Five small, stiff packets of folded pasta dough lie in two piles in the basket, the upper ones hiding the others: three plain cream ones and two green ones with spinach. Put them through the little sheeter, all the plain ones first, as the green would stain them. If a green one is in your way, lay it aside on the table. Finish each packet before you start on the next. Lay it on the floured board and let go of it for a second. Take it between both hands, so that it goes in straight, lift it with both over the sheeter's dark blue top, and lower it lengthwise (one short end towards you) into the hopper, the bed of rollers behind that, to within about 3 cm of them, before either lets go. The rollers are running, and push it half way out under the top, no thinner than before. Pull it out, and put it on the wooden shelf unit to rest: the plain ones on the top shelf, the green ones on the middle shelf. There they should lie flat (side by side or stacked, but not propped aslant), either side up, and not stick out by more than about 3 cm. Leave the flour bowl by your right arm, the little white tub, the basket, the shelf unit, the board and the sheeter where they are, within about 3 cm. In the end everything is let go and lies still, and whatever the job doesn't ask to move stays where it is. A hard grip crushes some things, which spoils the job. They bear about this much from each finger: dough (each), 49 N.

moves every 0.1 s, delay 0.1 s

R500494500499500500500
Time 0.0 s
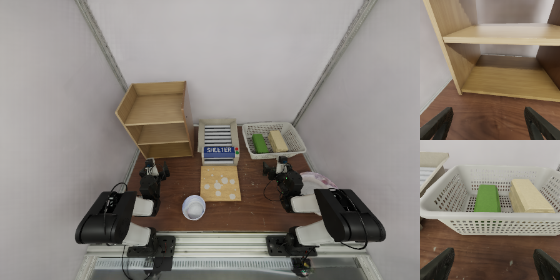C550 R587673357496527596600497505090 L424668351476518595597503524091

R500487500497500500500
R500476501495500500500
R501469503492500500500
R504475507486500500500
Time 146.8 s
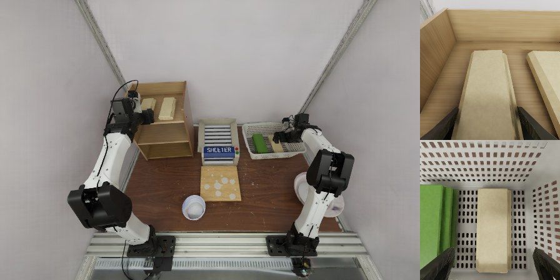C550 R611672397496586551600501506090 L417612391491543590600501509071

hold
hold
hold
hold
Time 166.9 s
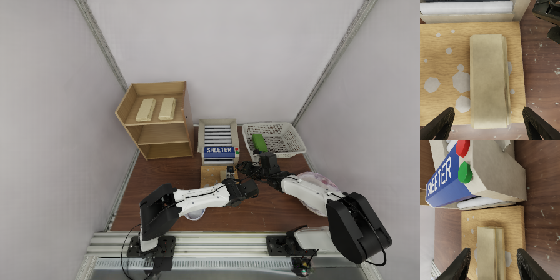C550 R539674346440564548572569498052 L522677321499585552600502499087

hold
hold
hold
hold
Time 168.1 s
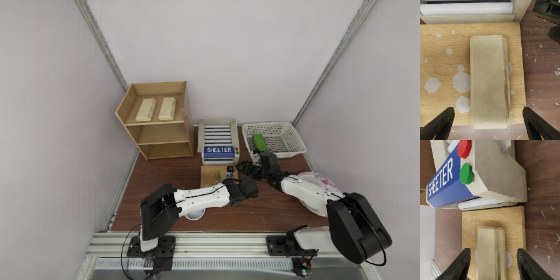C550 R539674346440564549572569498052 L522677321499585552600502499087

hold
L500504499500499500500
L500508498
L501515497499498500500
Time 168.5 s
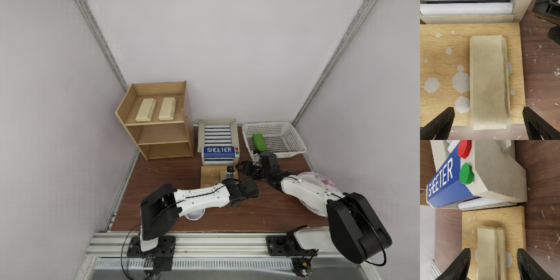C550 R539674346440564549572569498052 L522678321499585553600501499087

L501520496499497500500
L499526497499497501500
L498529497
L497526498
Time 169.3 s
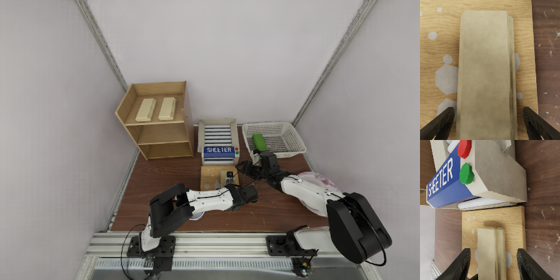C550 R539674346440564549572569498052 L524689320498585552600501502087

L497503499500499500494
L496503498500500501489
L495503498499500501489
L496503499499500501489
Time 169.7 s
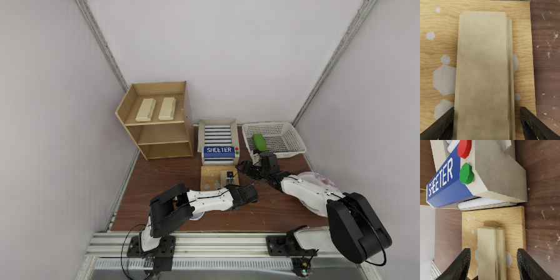C550 R539674346440564549572569498052 L523690320498585552600501503074

L498500499500500501489
L499499500500500500489
L499499500500500500494
L499499500500500500494
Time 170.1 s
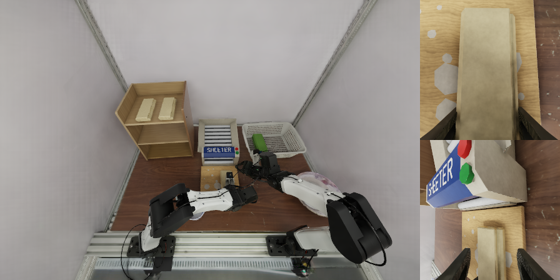C550 R539674346440564549572569498052 L523690320497585552600501503070

L498498500500500495494
L498496500500500490504
R497501498 L497493499499501485500
R494502497 L499491498498501481500
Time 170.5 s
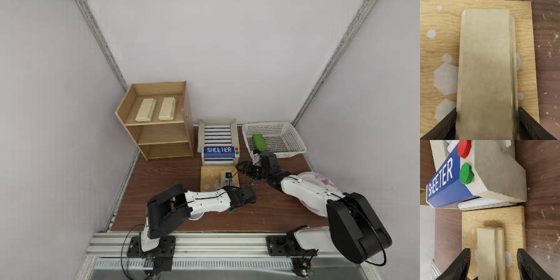C550 R539674346440564548572569498052 L523689320504584554600494503070

R488505495 L499490498497501480500
R485507494500499500500 L500489498497501480500
R485506494 L502490499497501483500
R488506495 L502489500497501484500
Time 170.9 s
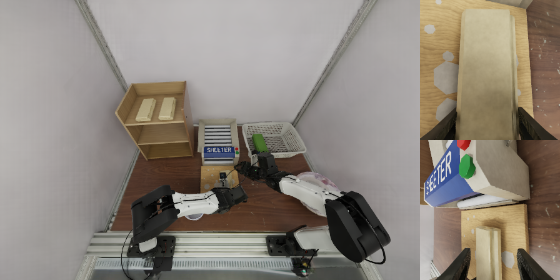C550 R536675345441565547573568498052 L521688319519583553597477501070

R490505496501499501500 L502489500497501486500
R490506495 L503489500497501486500
R490507494 L503489500497500486500
R493506495 L503489500497500488500
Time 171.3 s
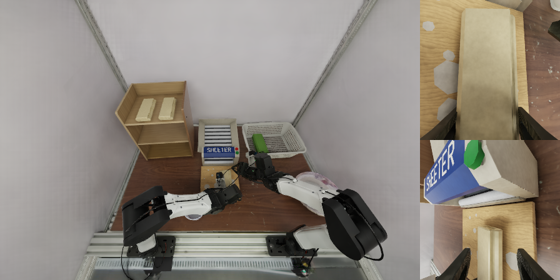C550 R534676345440564547573569499052 L520688319527581552595468501070

R493506495 L503488500497500486500
R493507494 L503487500498500484500
R493507494 L503488500498500486500
R496507494 L504488500498500489500
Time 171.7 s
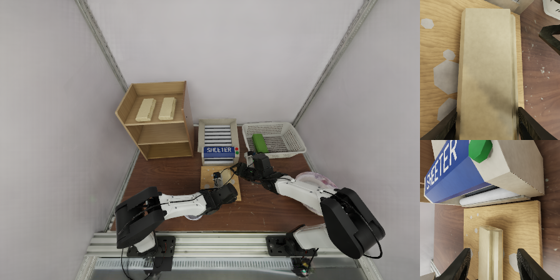C550 R532676345440564547573569499052 L519687319535579551591459501070

R498506496 L506489501498500492500
R499505496 L506490501498500493500
R499505495 L506490501498500493500
R499505495 L506490501498500494500
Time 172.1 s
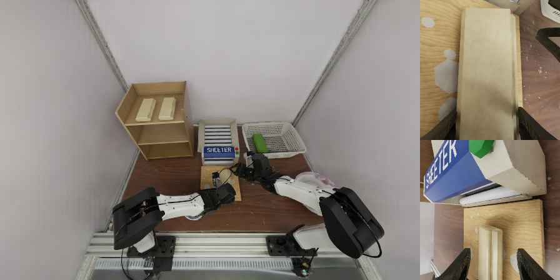C550 R532676345440564548572569499052 L519687319536578551590457501070

R499504496 L506490500499500494500
R498501498 L505492500500500496500
L505493500501500497500
L505493500
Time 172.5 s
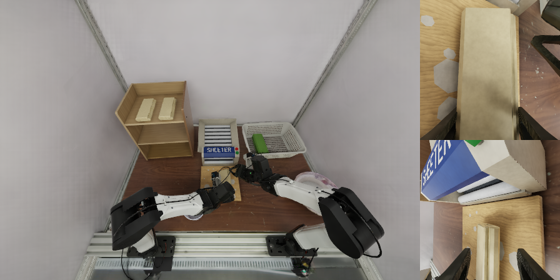C550 R531677344440564547572569499052 L519686319538578549589455503070

L505494500
L504494501
L503495502
L503495503
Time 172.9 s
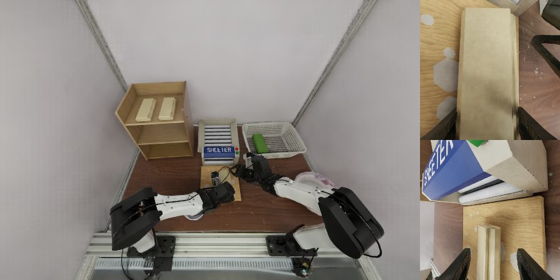C550 R531677344440564548572569499052 L519686319538578549589454504070

L503495503
L503495503
L503495503
L502495503
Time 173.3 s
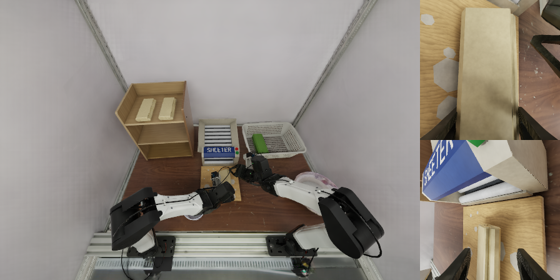C550 R531677344440564548572569499052 L519686319538578549589454504070

L502495503
L502495503
L503496502
L503496502
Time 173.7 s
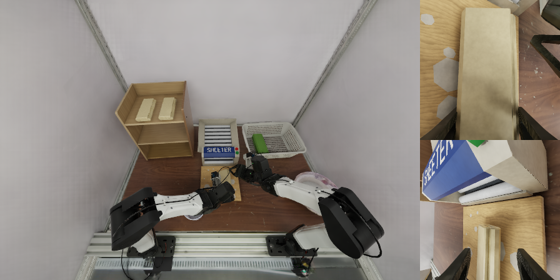C550 R531677344440564548572569499052 L519686319538578549589454504070

L502496503
L502496503
L502496503
L502496503
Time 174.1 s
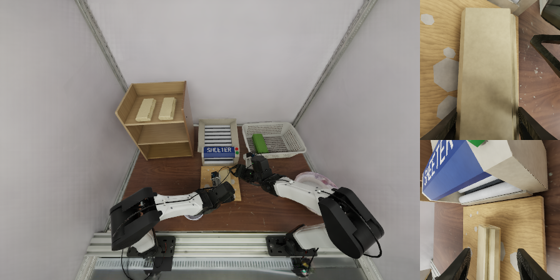C550 R531677344440564548572569499052 L519686319538578549589454504070

L502496503
L502496503
L502497502
L502497502
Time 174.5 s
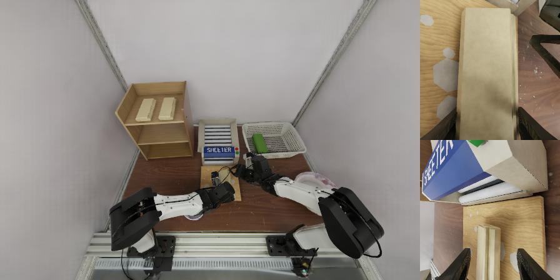C550 R531677344440564548572569499052 L519685319538578549589454503070

R496504499498500501500 L502497502
R491508499496500501500 L502498502
R487511499496501501500 L501498502
R485509501497501501500 L501498502
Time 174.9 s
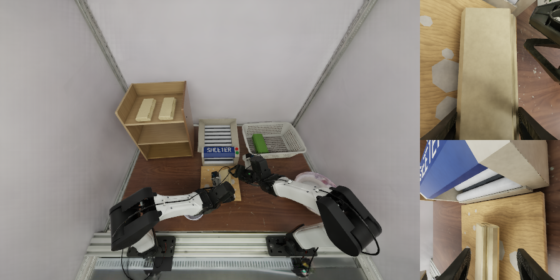C550 R530680342440566545573569497052 L520685319539578549589454503070

R485503504 L500499502
R487499508502502503500 L500499501
R490494510503502503500
R491494510503502503500
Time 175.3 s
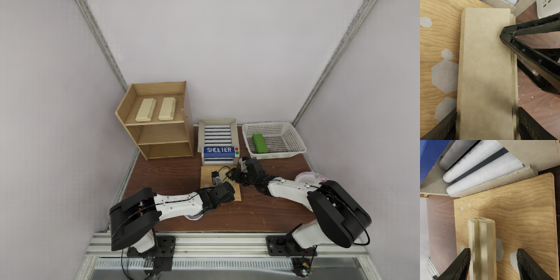C550 R526685340440568542573568494052 L520685319539577550589454503070

R491494510504502503500
R489496509504501503500
R489497508503501502500
R491496508503501502500
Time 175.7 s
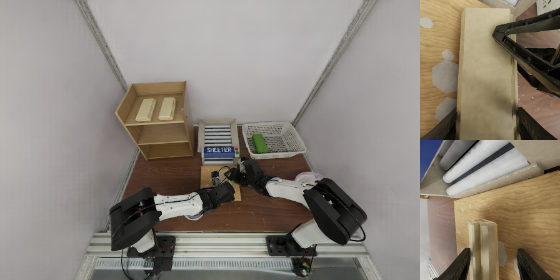C550 R525686341440568543573568494052 L520685319539577550589454503070

R494495508503501502500
R495494508503501502500
R496493508503501502495
R496493508502501502495
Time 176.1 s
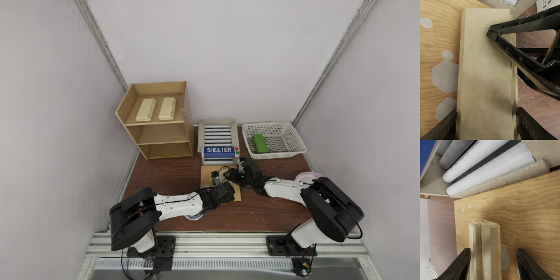C550 R523686341440567543572569494050 L520685319539577550589454503070

R497494507502501501494
R498495506502501501494
R499495505502501501494
R499497504
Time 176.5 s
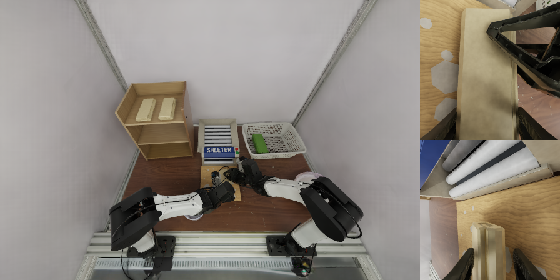C550 R523685342439566544572569495041 L520685319539577550588453503070

R499497503
R499498502
R499498501
hold
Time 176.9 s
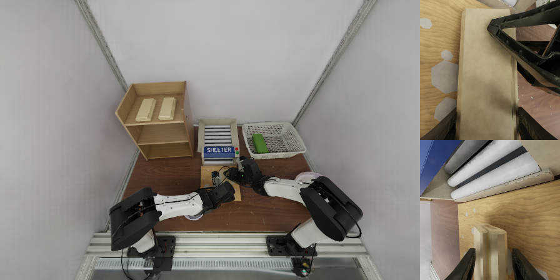C550 R523685343439566545572570495040 L520685319539577550588453503070

R500499500500500500495
R500499500500500500495
R500500500500500500494
R500500500500500500494
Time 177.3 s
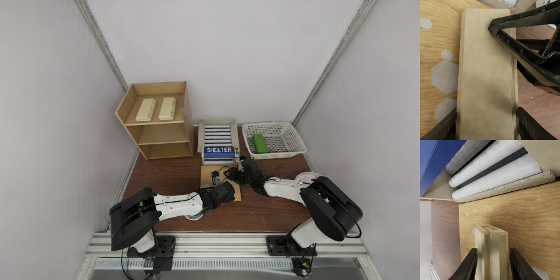C550 R523685343439565545571570495035 L520685319539577550588453503070

R500500499500500500494
R501501499499500499494
R501502499499500499495
R501502499499500499495
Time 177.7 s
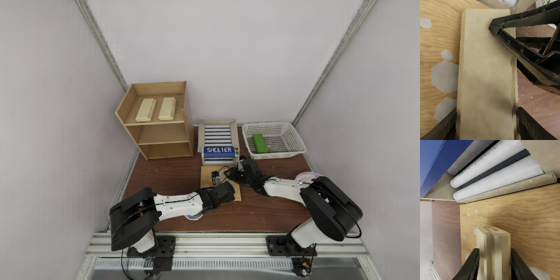C550 R522684343439565546571570495031 L520685319539577550588453503070

R501502499499500499507
R501502499
R501502499
R501502499
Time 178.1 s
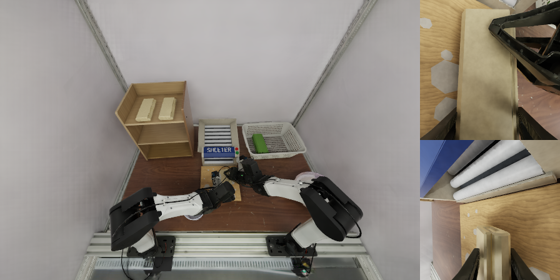C550 R522684343439565545571570495031 L520685319539577550588453503070

R501501499
R501501499
R501501499
R501501499
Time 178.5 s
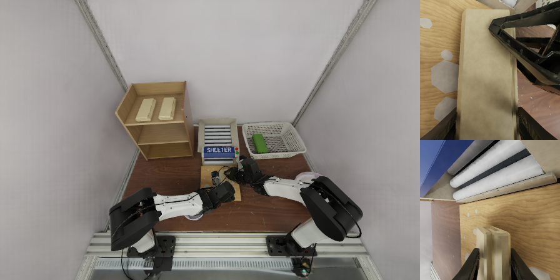C550 R522684343439565545571570495031 L520685319539577550588453504070

R501501499
R501501499
R501501499
R501501499
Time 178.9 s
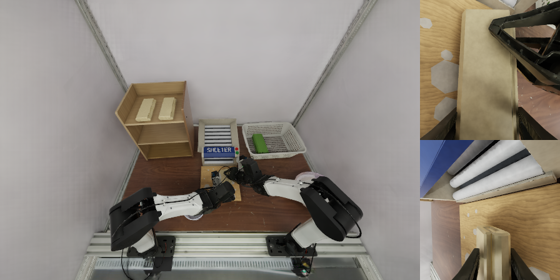C550 R522684343439565545571570495031 L520685319539577550588453504070

R501501499
R501501499
hold
R501501499
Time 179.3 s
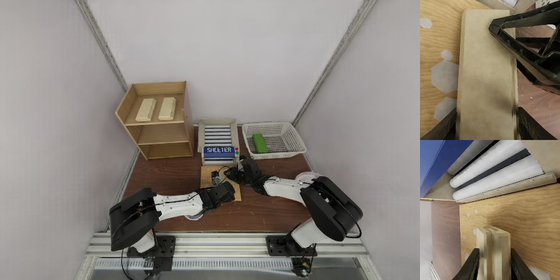C550 R522684343439565545571570495031 L520685319539577550588453504070

R501501499
R501501499
hold
hold
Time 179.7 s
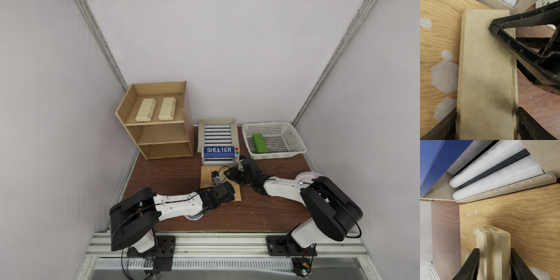C550 R522684343439565545571570495031 L520685319539577550588453504070

hold
hold
hold
hold
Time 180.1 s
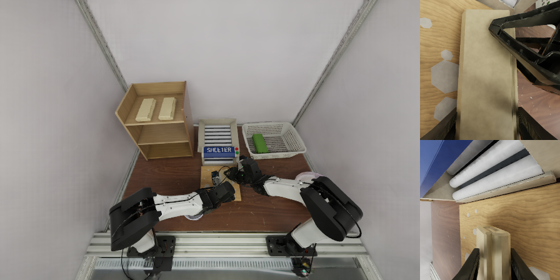C550 R522684343439565545572570495031 L520685319539577550588453504070

hold
hold
hold
R500496499500500501500 L500495500
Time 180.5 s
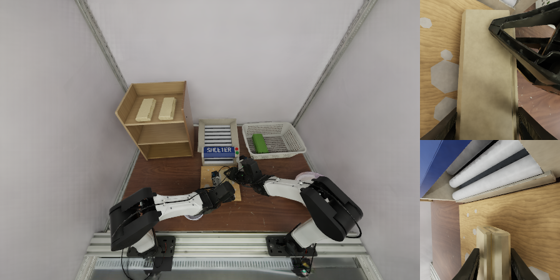C550 R522684343439566545572570495031 L520685319539577550588453504070

R500490500501500501500 L499490499501500502500
R500481500502500503500 L499481499502500503500
R499472500503500505500 L498473499502500505500
R497461501504500507500 L496463500503500507500
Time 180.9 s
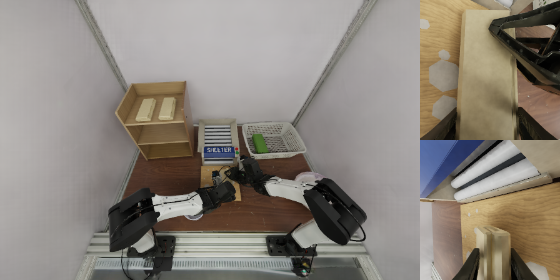C550 R524681343440565546571570494031 L521681319539577550589454502070

R496454502504500508500 L495456501504500508500
R495446502505500509500 L494450501505500510500
R494443502505500510500 L493446501506500510500
R493447507505499510500 L492451506505500511500
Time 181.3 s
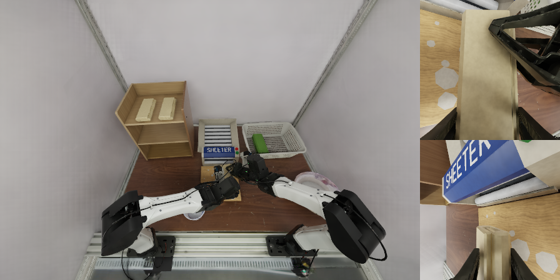C550 R524666344437558551566575496031 L521667320534578553592460500070

R491454511504499510500 L490457510505501510500
R489464521503499509500 L488468520504501509500
R488473528503499508500 L488476527504501508500
R486482536503498507500 L488485534503501507500
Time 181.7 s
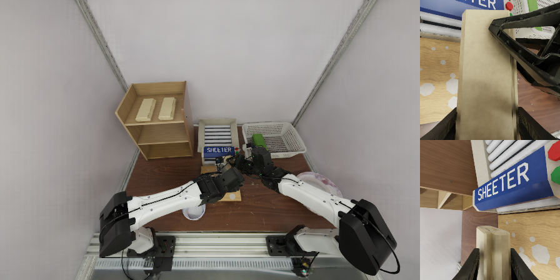C550 R523653348433550555560580500031 L519655325529577556594467497070

R485491541502498506500 L489493539503501506500
R486497544502498506500 L491500541502502506500
R487499544502498505500 L492502542502502505500
R488497545504498505500 L493502543502503504500
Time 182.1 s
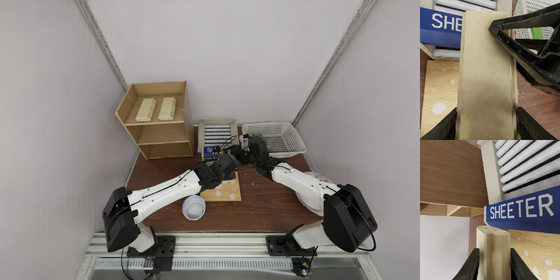C550 R519651361430547554556583500031 L515653338525577558596471497070

R488496545504499505500 L493501544502503504500
R488495546505499505500 L493501544502503504500
R488495546505498505500 L493501544502503504500
R487495546505498505500 L493502544502503504500
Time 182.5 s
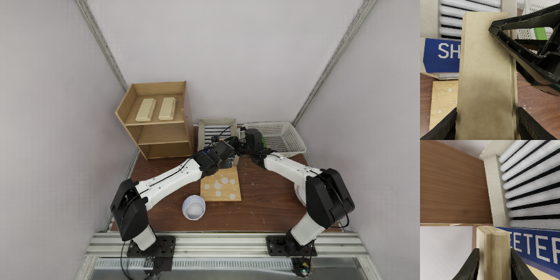C550 R516650375429543556553585501031 L512652352523577560597475496070

R487495546506498505500 L493502544502503503500
R487496546506498505500 L493503544502503503500
R488496546506498505500 L494503544502503503500
R488496546506499506500 L494503544502503503500
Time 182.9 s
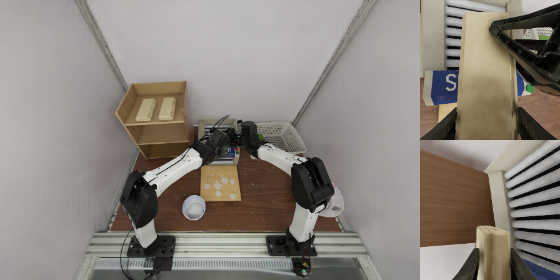C550 R512650389428539557550587503031 L509652366520576562597478495070

R489496546506499506500 L494504544502503503500
R488498545506498506500 L494506543502503503500
R487499545506498506500 L494507542501503503500
R487502545505498506500 L494509541501503503500
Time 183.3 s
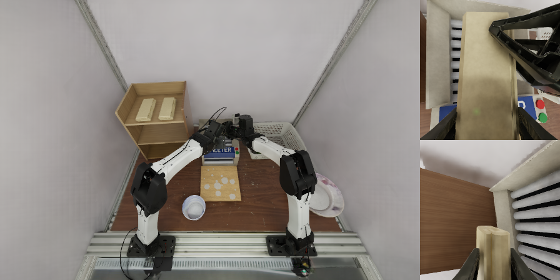C550 R510649404427534559546589506031 L506652381517574565598483493070

R488503544505499506500 L495511541501503503500
R489507540505498506500 L496515536500503503500
R491511535504499506500 L497518532500503502500
R492520526504498505500 L500527522499503501500
